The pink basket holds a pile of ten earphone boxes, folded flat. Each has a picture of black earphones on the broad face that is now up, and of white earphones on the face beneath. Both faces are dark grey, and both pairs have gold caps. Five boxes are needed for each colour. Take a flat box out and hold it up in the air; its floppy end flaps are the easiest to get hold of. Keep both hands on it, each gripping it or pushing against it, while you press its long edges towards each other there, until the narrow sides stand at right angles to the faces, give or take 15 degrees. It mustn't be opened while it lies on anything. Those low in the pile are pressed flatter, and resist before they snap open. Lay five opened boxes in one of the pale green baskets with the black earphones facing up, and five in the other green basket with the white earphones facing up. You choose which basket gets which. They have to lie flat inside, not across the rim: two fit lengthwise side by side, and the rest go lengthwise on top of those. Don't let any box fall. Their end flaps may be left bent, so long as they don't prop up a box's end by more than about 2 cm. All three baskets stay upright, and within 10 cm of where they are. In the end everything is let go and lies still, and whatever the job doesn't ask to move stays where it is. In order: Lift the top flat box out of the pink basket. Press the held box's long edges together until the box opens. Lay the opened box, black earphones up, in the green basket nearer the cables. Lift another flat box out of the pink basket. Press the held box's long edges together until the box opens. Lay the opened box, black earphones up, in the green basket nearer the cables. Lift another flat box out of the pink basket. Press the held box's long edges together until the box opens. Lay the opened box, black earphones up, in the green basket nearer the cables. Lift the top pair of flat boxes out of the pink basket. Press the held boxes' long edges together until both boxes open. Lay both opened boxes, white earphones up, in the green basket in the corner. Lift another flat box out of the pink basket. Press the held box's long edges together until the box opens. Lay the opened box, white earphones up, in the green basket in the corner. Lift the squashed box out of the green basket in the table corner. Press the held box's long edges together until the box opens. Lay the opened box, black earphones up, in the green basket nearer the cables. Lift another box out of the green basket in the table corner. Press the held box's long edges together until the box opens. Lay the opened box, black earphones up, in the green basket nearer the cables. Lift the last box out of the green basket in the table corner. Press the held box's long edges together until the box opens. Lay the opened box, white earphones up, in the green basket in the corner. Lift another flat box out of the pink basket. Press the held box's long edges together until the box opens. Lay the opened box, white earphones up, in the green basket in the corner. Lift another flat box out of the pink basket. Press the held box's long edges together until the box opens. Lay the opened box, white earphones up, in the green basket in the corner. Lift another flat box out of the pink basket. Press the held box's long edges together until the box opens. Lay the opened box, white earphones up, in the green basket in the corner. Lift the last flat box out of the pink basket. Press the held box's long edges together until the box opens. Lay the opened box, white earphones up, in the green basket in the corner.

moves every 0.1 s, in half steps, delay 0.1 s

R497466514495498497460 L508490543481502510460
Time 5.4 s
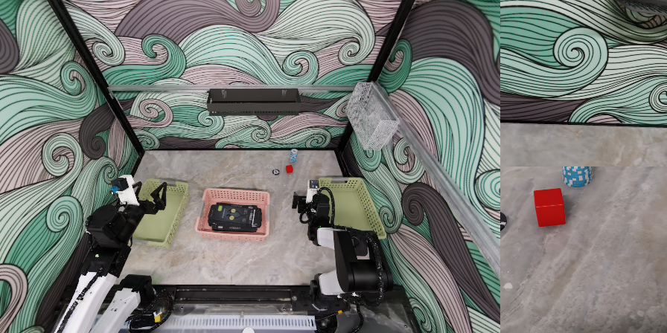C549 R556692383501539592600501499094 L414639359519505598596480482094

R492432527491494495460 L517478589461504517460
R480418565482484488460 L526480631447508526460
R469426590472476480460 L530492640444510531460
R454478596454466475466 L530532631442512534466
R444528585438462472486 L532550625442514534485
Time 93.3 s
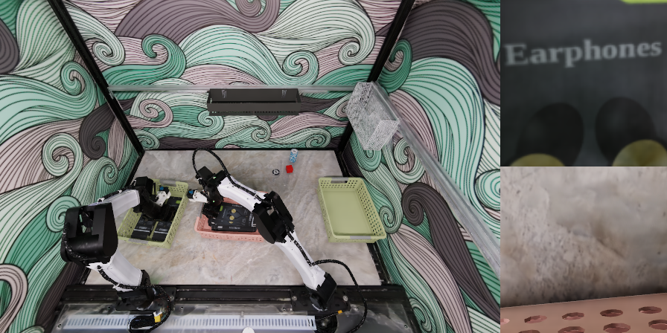C549 R451709371472596506518499598076 L404714363521597513597480488081

hold
R497496501
R500496500
R500496500
hold
R500496500502500501476
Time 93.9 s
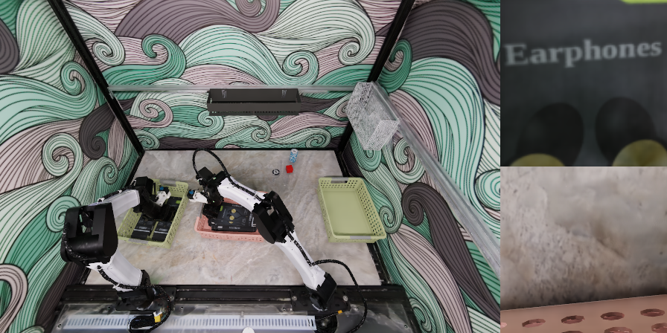C549 R451710371472596506519499598076 L404714363521597513597480488081

R500496500502500501476
R500496500502500501487
R500494500501500498494
R501494498501500498494
R501494498501500498494
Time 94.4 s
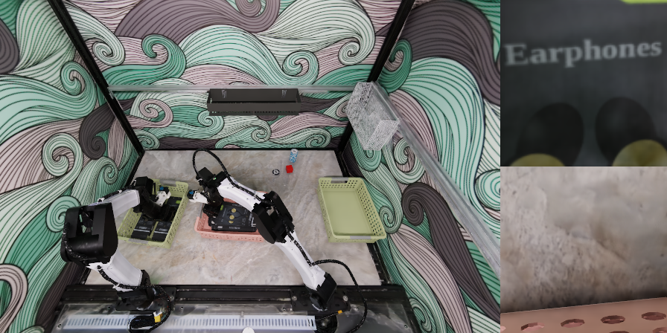C549 R450710371472596507519499598058 L404714363521597513597480488081

R500492500500500500504
R500490500
R490488501
R479488505
R479492505
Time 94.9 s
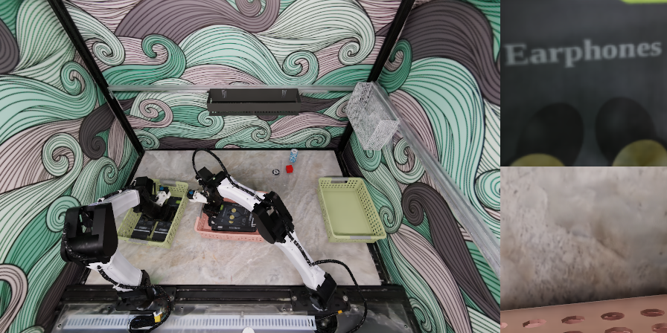C549 R450708371472596507519498598058 L404714363521597513597480488081

R487514499
R504542493493500492500
R507546495491502491500
R506544497492502493500
R504542497494500494500
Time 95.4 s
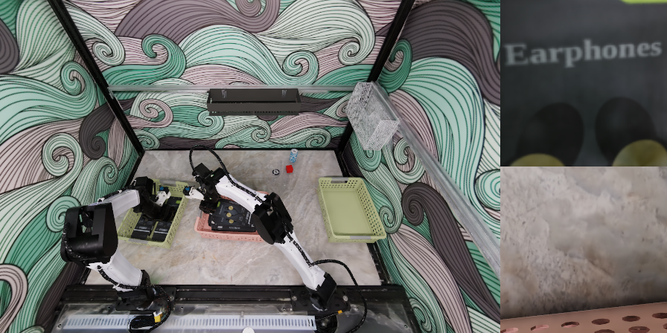C549 R447704372470595509519496598058 L404714363521597513597480488081

R501534498496500495500
R500520500
R499506502
R497496501
R497494501
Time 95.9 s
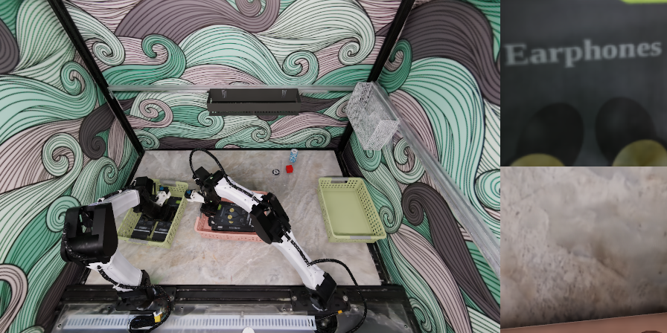C549 R448710371473596507519498598058 L404714363521597513597480488081

R497494501
R497494501
R497494501
R497494501
R497494501
R497494501
R497494501
R496502503501500503514
R496510503501500503510
R497510501499500502506
R501510498
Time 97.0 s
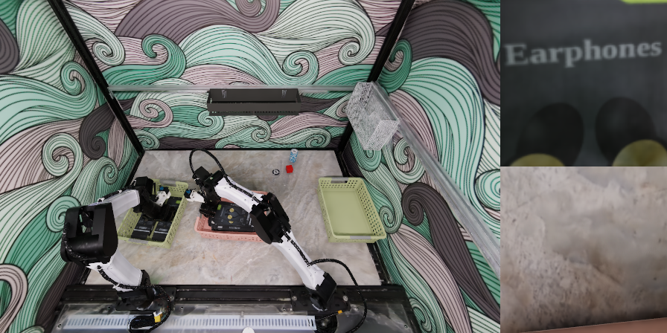C549 R448710372472596508519498598068 L404714363521597513597480488081

R501508498
R501508498
R501506498
R501506498
R501506498
R501506498
R501506498
R501506498
R501506498
R501506498
R501506498
R501506498
R501506498
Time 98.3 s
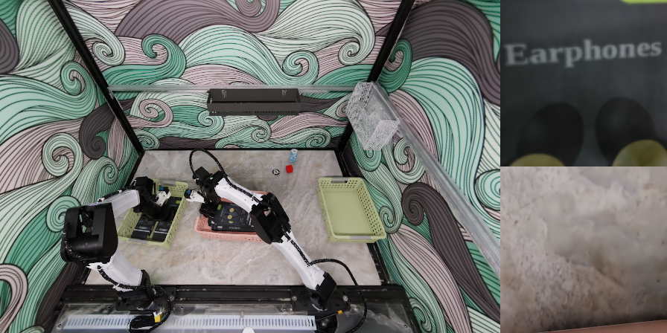C549 R447710372471596507519498598068 L404714363521597513597480488081

R501506498
R502504501
R502504501
R502504501
R502502501
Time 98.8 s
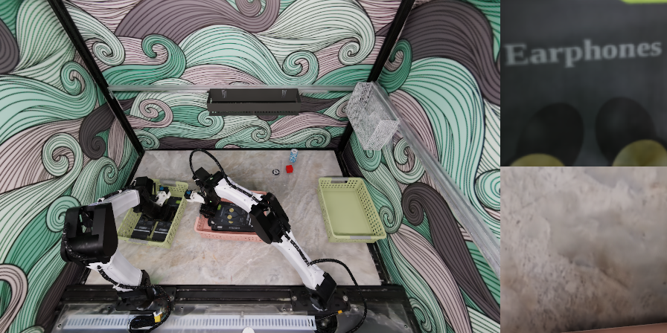C549 R447711371472596506519499598068 L404714363521597513597480488081

hold
hold
hold
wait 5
R500498500503500499494 L500482500
R500498500503500499494 L497464501
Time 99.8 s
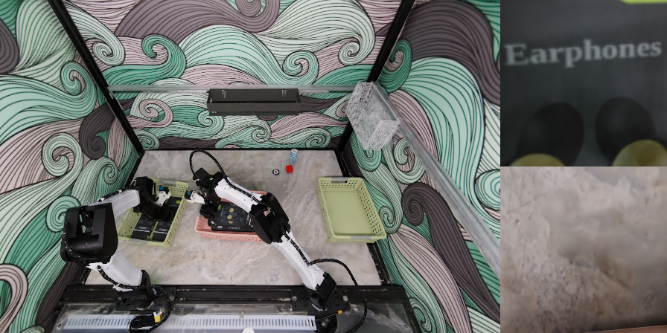C549 R447711371472596506519499598067 L404714363521597513597480488081

R502470501502500505488 L495438504
R502442501499498513494 L493412508
R507394499502498526494 L494386515508504502500
R509348496504498539494 L498370512511506504500
R514300499509498550504 L509360505518512510500
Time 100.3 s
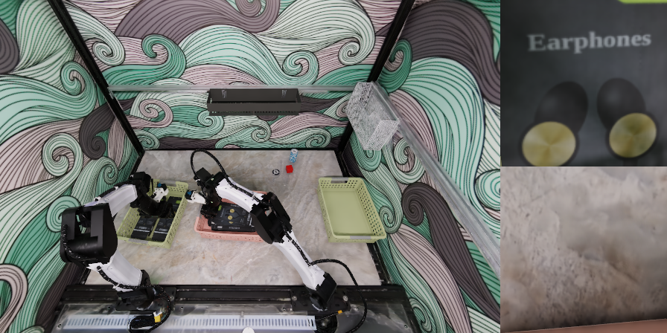C549 R449709370469595504519502598065 L403707363520597510597481489081

R511270504514498561500 L517358498522518514500
R519270499515496563500 L532362492527528522500
R530284491514494561500 L543364489533534527500
R535298487513494560500 L545362484540538531500
R534302484514492562500 L543360480546536532500
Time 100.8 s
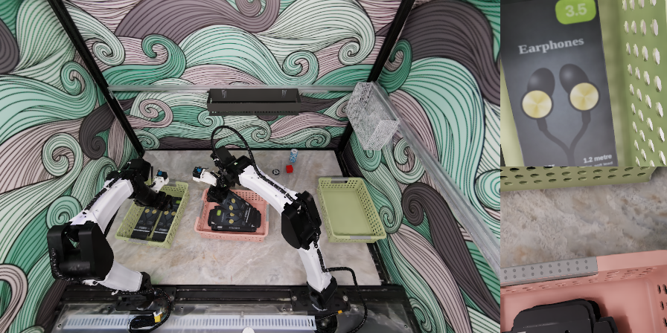C549 R456673371442581511521502598065 L407686363512597520596494473081

R522302485514496562500 L539354476550534530500
R512302486511498563500 L534352471553534529500
R497336494500514555500 L528352465555532528500
R490372501486528545500 L525352459556530527500
R483412514472546537500 L520362456558528523500
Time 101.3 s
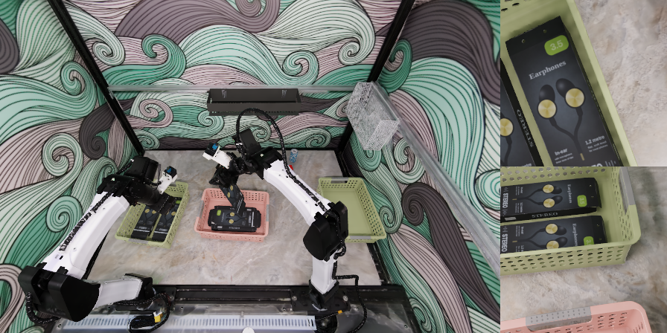C549 R461644371421558518526506596065 L416665357502591542585520452081

R483436523463560534500 L516372459560526520500
R485446528459570532500 L516398468562524516500
R485448528458574534500 L519418478566524513500
R488442530462576540500 L524442490568522510500
R493442533461578545500 L530448500572520506500
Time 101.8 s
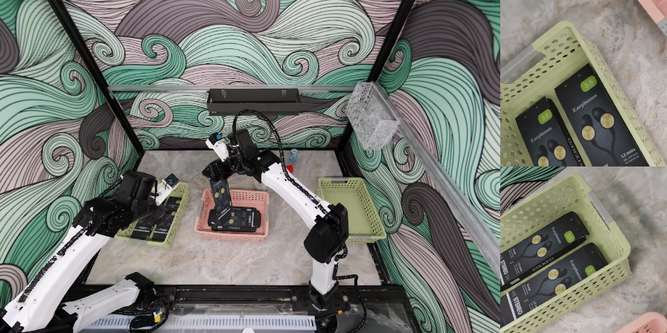C549 R458641375423555532556535575065 L422651349503574567570546446081

R499440531463578550500 L533444502576518499500
R499434531467578555500 L534438501580516492500
R502430529469576560500 L531434494581512481500
R503426527471576564500 L527432488581510474500
R506426522485556551500 L515426494562502475500
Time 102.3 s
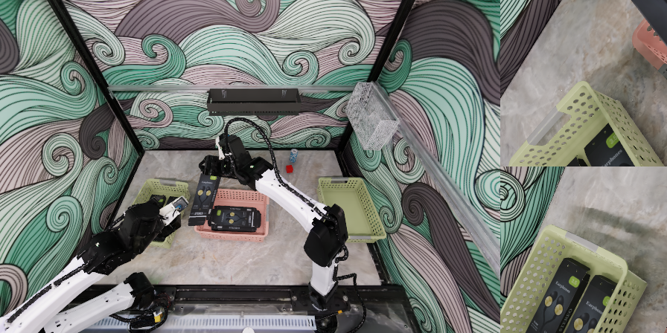C549 R456643380431552551571563531065 L429655345513547587558568454081

R507426516498536537500 L504420502546496475500
R509428509506520526500 L496420507530494478500
R507432504510512519500 L495438504522496480500
R507434499512506516500 L496450500518498485500
R505434498515504515500 L496454498516500484500
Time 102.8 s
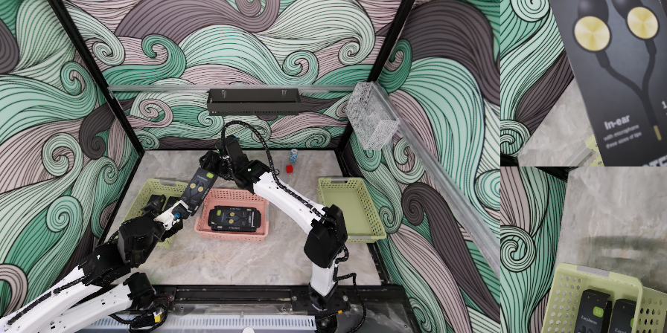C549 R456642383436548559566574511065 L431650345516530594561572466081

R504440497514502512500 L497460496512500486500
R502458496510502508500 L497472496509500489500
R498484499 L501484498505500496500
R496502500 L499490497
R496506503 L501492498
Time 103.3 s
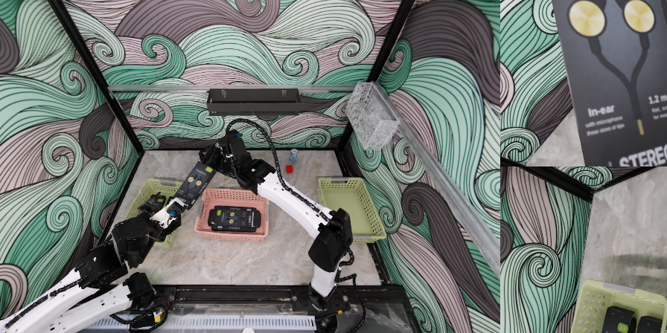C549 R457633382434540564562578514065 L430645345516524596565570471081

R496506503 L501494498
R496506503 L501496498
R496508503 L501496498
R499510502 L501496498
R499514502
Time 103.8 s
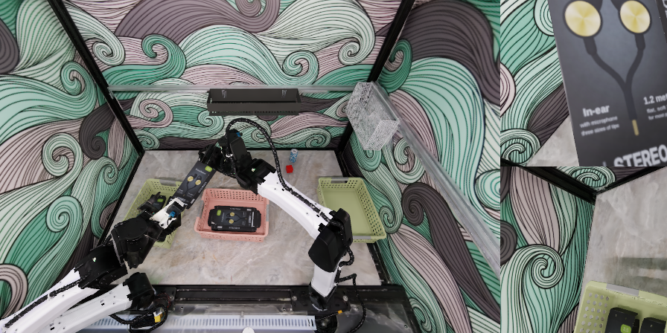C549 R457632382434540564561578515065 L430645345517523596565570471081

R499514502
R499514502
R499514502
R499510502
R500504500
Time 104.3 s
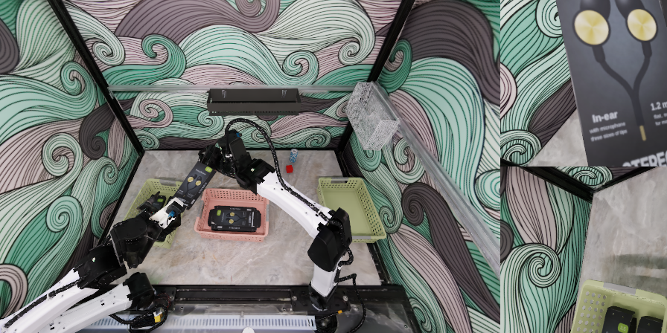C549 R457633382434541563562577514065 L430644345517523596566570472081

hold
hold
hold
hold
L515506506484486496513
L532512513471470491513
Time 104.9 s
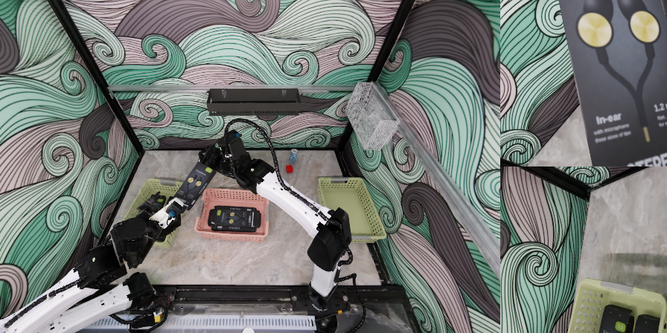C549 R457634382435541563562577514065 L431644345517524596566570472083

L543518517463458489508
L533532518459448487500
L512540520464448487500
L498540524467454486500
L484544537477470487500
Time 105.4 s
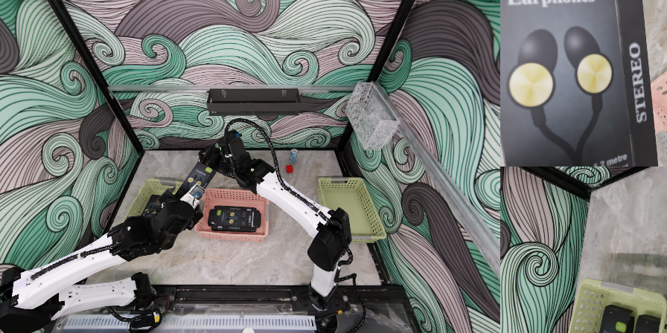C549 R457634382435541563562577514065 L443647350500545589574560470093

L479552550483484489500
L487554548489494491500
L507554541493502496500
L519546527500502504500
L519542520505496512500
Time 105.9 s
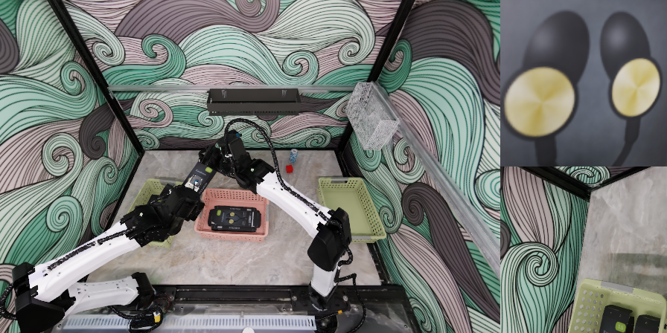C549 R457634382435541563562577514065 L440653358492551585581553476093

L506532517511488517500
L493522517517482523500
L482516515520476525500
L476512514522474526500
L478510511517478519500
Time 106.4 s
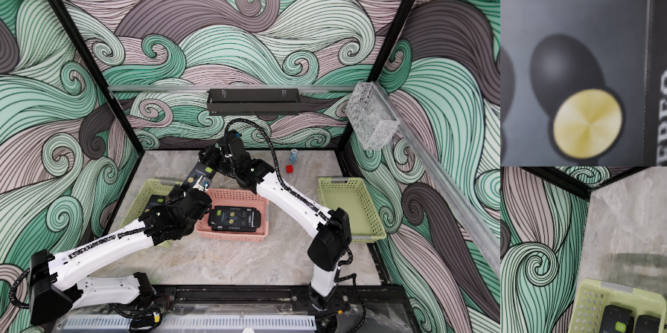C549 R457634382435541563562577514065 L442656361482544588577562484093

L481510505511484513500
L483510502507490508500
L487514499503494506500
L489518499502496505500
L491518500499496506500
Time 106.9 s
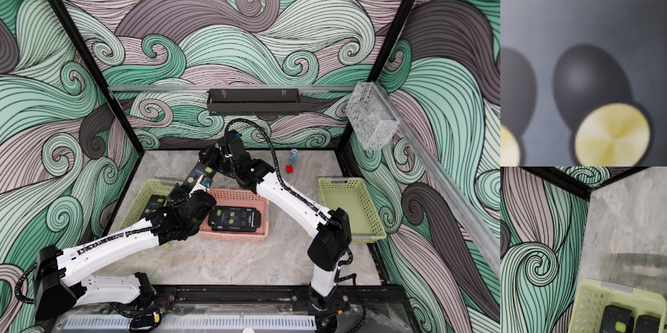C549 R457634382435541563562577514065 L440655362475537589574566493093

L492514498
L496506500
L496508500
L498508499
L498506499
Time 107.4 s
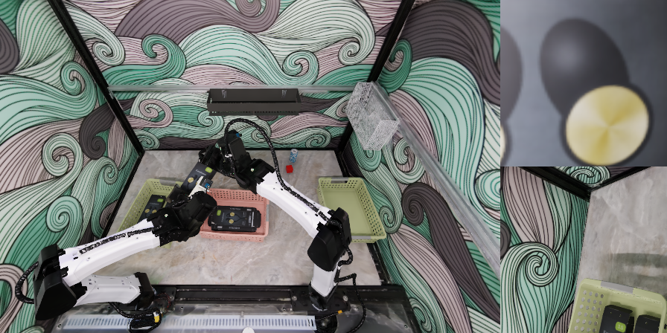C549 R457634382435541563562577514065 L439657362473536589573568495093

hold
hold
hold
L498500499501500503495
L498498499501498503495
L496500500506494506492
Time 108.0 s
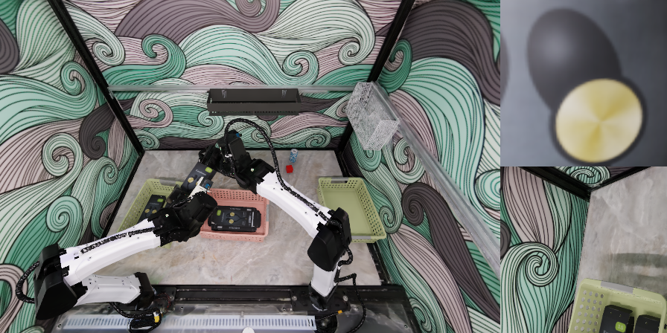C549 R457634382435541563562577514065 L439657362472537589573568495091

L495500502509492509492
L491498504512490511492
L486496508514486517495
L482490508516484520495
L477486505518482526506
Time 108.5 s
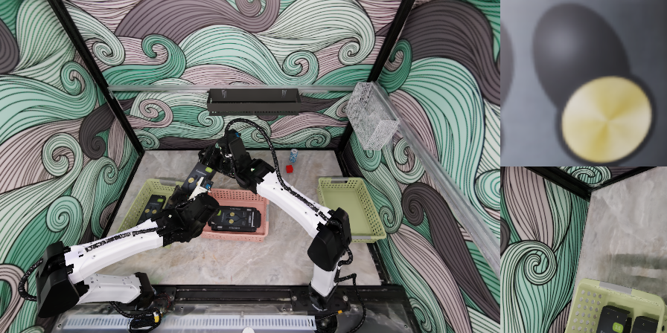C549 R457633382434541563563576517065 L439658363469533589572569500086

R499504497495502504500 L475484500518480526500
L479482497516482525500
L488486498510488515506
L495490497507494508500
L496492498504498505506
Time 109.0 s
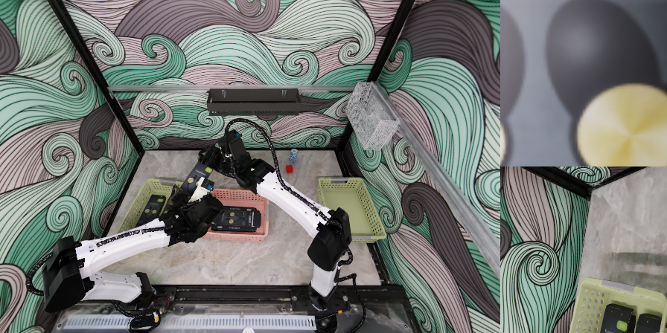C549 R457634382434541563562578513065 L436656363457521588563577512081

L501494498
L501496498502500501506
L503496499
L502498501500500500506
hold
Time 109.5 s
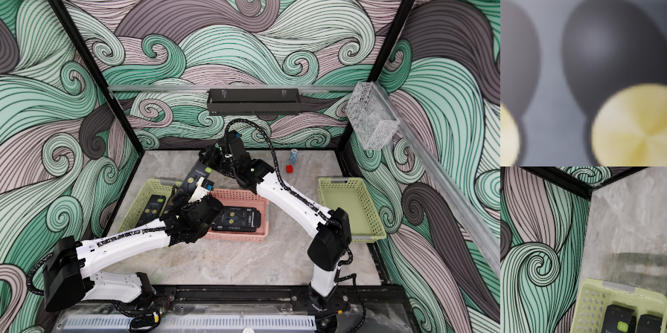C549 R457634382434541563561578513065 L435655363456519588561578514076

L502498501500502500506
hold
L502498501500502500506
hold
L500500500499500497506
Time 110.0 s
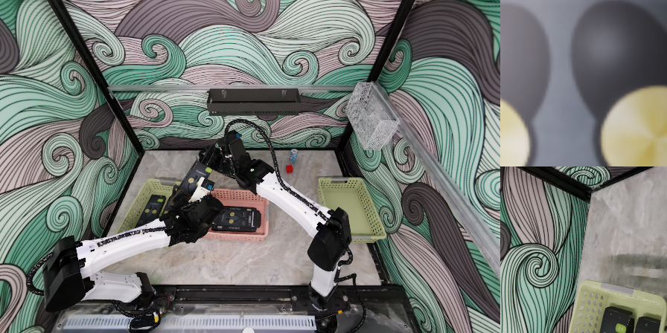C549 R457634383435541564562577514065 L436655363456518588561578514072

hold
hold
L501500498498500499506
hold
hold
